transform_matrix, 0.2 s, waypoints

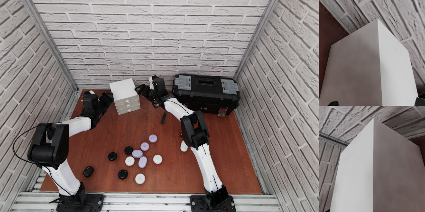R 582 64 160, 56 75 -37, 23 -56 -79, 73. L 522 251 156, 92 -15 -37, 24 -55 80, 71. Camera -116 -48 884, 63 -1 -78, 1 -100 1
right matrix: 0.799 0.230 0.555 0.582 -0.357 -0.561 0.747 0.064 0.483 -0.795 -0.367 0.160; gripper: 0.073
left matrix: 0.325 0.235 0.916 0.522 0.820 -0.553 -0.149 0.251 0.471 0.799 -0.372 0.156; gripper: 0.071

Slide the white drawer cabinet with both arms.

right matrix: 0.803 0.236 0.546 0.581 -0.350 -0.555 0.755 0.070 0.482 -0.798 -0.363 0.159; gripper: 0.072
left matrix: 0.325 0.237 0.916 0.522 0.820 -0.554 -0.148 0.251 0.472 0.798 -0.374 0.156; gripper: 0.070
